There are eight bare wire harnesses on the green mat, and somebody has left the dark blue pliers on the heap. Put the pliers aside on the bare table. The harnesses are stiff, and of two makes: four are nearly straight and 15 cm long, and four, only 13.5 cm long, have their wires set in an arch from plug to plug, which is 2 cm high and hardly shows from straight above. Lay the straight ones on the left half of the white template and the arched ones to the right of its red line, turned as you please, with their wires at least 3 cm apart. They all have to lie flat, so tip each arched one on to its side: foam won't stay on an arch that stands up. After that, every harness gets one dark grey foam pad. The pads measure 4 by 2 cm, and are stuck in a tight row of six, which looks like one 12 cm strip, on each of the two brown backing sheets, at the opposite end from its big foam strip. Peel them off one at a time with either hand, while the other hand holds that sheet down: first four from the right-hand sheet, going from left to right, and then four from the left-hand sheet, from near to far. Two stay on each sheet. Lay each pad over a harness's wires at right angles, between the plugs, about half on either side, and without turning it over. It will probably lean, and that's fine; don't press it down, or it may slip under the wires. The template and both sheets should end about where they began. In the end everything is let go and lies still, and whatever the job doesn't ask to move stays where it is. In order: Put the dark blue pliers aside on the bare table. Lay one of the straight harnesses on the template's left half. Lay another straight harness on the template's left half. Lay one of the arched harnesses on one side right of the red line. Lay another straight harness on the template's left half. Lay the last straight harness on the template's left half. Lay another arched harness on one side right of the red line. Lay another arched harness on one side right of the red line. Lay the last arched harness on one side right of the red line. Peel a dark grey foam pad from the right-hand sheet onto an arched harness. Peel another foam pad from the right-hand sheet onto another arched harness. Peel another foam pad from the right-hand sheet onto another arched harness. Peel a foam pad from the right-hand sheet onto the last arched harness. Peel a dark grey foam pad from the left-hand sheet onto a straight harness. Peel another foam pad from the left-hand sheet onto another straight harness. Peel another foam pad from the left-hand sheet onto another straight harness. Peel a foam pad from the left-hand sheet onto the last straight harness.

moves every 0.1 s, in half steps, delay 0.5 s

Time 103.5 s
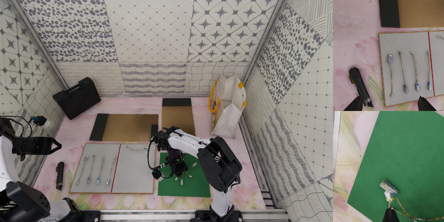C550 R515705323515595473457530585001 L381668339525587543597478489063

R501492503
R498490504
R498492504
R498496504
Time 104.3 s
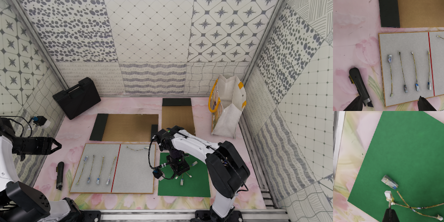C550 R515704323513596475457528586001 L381668339525587543597478489063

R442504523522514518500
R419504533532520525500
R406504541539524529500
R403504543541528529500
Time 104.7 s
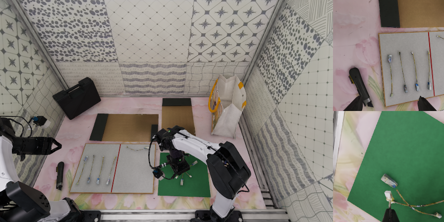C550 R516703323514596476457528586001 L381668339525587543597478489063

R401504547544530529500
R399504550544532529500
R399500555547534528500
R398500557549534527500
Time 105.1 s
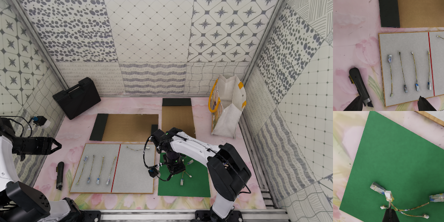C550 R507704326505599488460513591001 L381668339525587543597478489063

R397502558549536527500
R399506559550536525500
R400510562549538522500
R399506564552538521500
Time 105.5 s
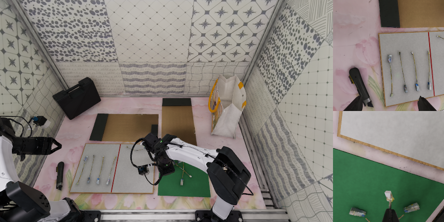C550 R494705330494600507471491595001 L381668339525587543597478489063

R394496566553538524500
R390486568556538526500
R390482568556538526500
R395488568556538521500
